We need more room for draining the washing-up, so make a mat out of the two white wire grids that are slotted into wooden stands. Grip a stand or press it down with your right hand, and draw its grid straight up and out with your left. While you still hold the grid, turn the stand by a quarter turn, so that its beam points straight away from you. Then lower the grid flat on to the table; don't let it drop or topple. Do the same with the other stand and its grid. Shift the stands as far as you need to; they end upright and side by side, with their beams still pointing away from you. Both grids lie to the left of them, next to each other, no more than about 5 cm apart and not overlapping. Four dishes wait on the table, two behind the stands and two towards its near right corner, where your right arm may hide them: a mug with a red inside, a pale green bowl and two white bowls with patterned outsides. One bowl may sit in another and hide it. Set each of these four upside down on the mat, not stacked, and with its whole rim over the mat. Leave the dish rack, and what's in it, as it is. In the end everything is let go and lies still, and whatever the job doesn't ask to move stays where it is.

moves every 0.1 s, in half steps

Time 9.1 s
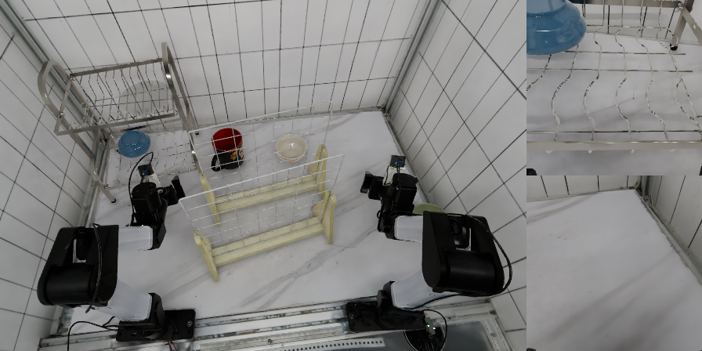C557 R592696377515541590598501483093 L415695374482538591598496521093

R482506476491488492500 L496486484496494514500
R463512453483476485500 L489474468491490527500
R463510456484476488500 L490474469492490525500
R460494458489472487500 L493454468498492527500
R458488457490470485500 L499448467499492530500
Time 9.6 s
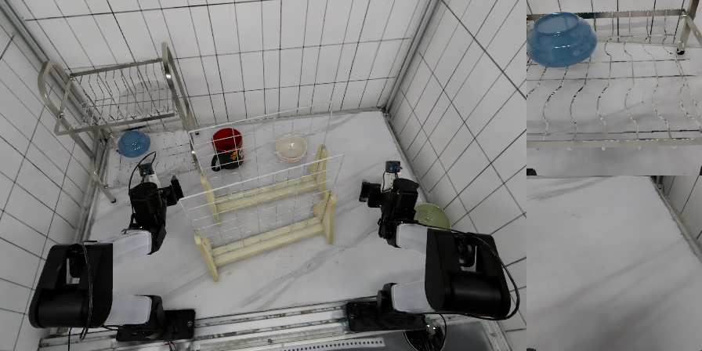C557 R588697370510547588600494492093 L415689370475536590597507524093

R452486447489466482500 L504432461501494533500
R457488459492472486500 L504440470503494527500
R458494457492472486486 L500444468502494529500
R456502452489470487486 L500448465499492530500
R453498442490468485492 L504434461501494533500
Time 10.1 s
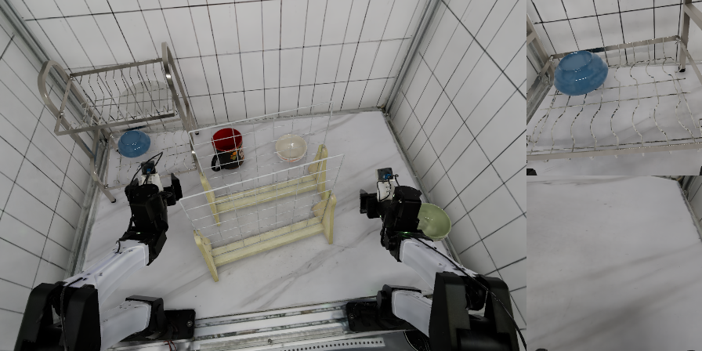C557 R582693361500548588599485508080 L418675365470526592595521525093

R461494456493472489500 L500442468503494527500
R459498455491472488489 L499438469503494527500
R457506450489470487489 L500436468502494529500
R453502442490466485493 L504418465505494531500
R461502452493472489500 L502424473507494525500
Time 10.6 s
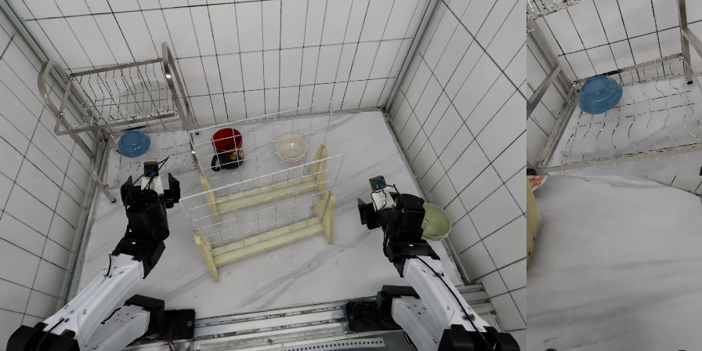C557 R575689353491549587594476523069 L420663358466517593590534527093

R463504453493472489489 L501418475507494525500
R460508449491470488489 L501418470506494526500
R455502442493468484493 L505406464506496529500
R463502453495472488500 L501418470508496523500
R463504453494472487489 L499418469507494525500
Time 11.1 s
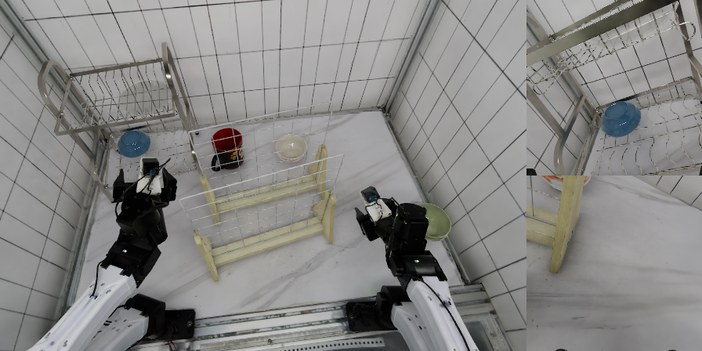C557 R570687345482549586588468536056 L421649353465506593585544529093

R465504452494472487489 L500420468504494525500
R458500448496470486493 L504408461504496528500
R465494457499474490500 L499416467508496523500
R465490461499474490489 L497418466507496525500
R465492461497474489489 L500422465504496525500
